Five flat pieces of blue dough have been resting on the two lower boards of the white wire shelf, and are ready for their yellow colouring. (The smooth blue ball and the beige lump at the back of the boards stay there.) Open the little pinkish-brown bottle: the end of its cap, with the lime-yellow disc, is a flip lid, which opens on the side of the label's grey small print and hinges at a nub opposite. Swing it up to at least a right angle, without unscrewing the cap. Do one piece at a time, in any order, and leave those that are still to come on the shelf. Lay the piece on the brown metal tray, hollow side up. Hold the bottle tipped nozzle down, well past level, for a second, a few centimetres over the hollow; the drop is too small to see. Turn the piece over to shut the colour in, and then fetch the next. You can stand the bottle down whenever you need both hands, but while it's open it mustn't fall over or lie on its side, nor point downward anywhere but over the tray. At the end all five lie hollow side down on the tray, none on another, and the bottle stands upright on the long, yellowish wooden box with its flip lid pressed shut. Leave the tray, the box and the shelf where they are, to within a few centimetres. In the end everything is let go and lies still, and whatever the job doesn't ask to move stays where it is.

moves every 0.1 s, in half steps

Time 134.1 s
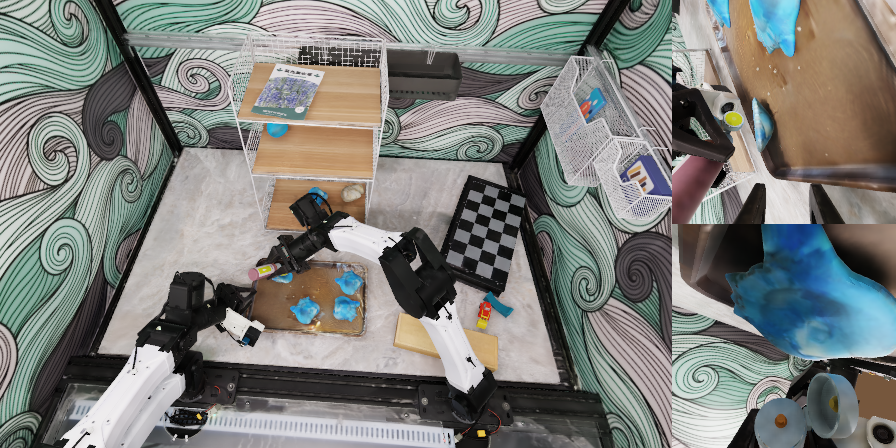C556 R455703351420552469551529419027 L448709338555562557458579455028

hold
hold
hold
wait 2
R500502498537476516490
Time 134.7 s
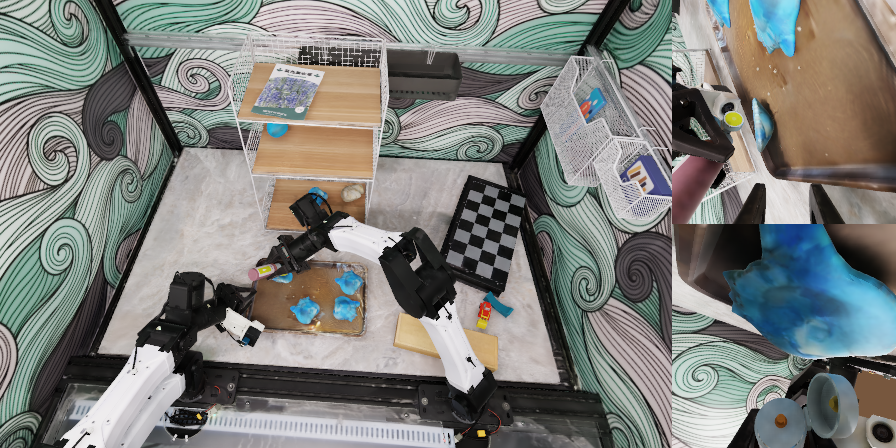C556 R455702351420551468551531420027 L448709338555562557458579455028

R500502500576452531490
R500502500607434543490
R500504500623424548490
R500502500632418551490
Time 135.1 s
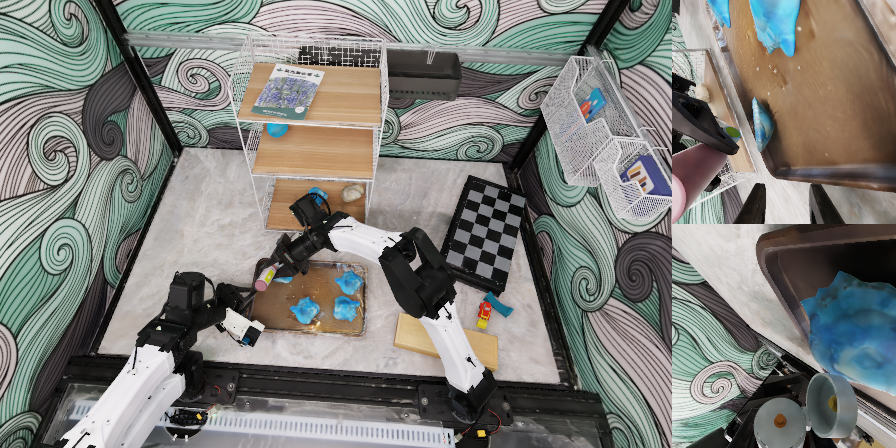C556 R455703350420551468560570461027 L448709338554562557458579455028

R500502500636416553490
R500502500638414555490
R500502500640414555490
R500502500640414557490
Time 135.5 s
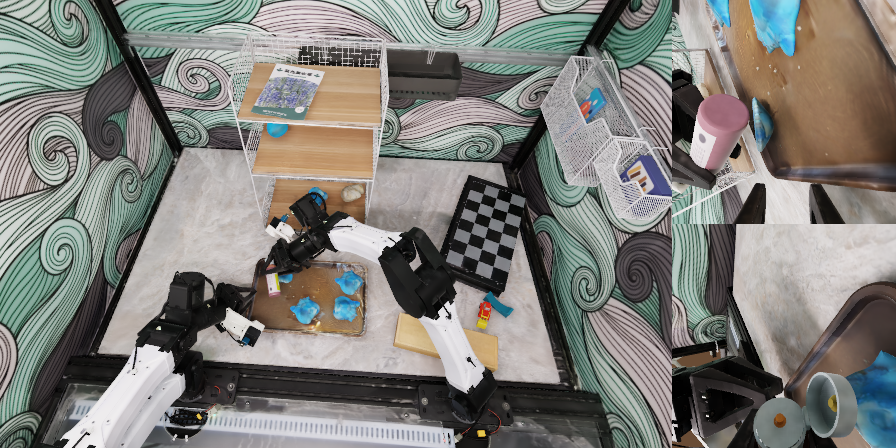C556 R456703350420551468540585536027 L448709338554562557458579455028

R500500500642414557490
R520484497603436541490 L499504508489500511513
R538468491566460526490 L499510516477500522513
R559448490539482515490 L510504529479500519508
